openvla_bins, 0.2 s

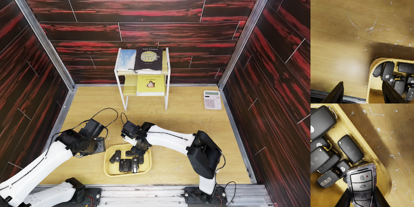R -76 244 829, -14 53 84, 52 -68 52, 36. L -289 221 782, -4 35 93, 97 -20 12, 56. Camera 891, 1 -62 -79

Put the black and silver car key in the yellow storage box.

127 140 143 128 127 127 56 87 117 136 128 127 128 170
